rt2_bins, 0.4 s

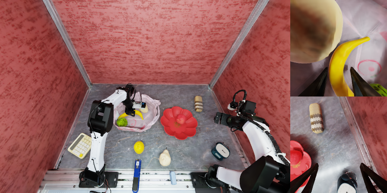R 290 -434 143, 45 -16 -88, -34 -94 0, 96. L 424 142 24, -2 -25 -97, -100 1 2, 54. Camera -51 59 798, 63 0 -77, 0 -100 1

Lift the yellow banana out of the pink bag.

0 128 128 128 128 128 128 1 128 128 124 128 128 128 126
